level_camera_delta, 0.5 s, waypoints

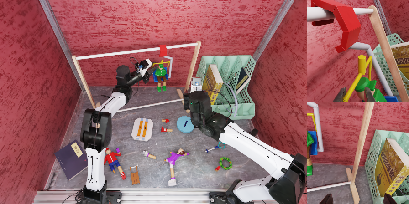R 198 546 509, 11 23 97, 98 -17 -7, 58. L 15 532 679, 82 -18 55, 57 43 -71, 24. Camera 890, 1 77 63, 100 -2 0

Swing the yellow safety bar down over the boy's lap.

R500500500500500500499 L501521486534490524499
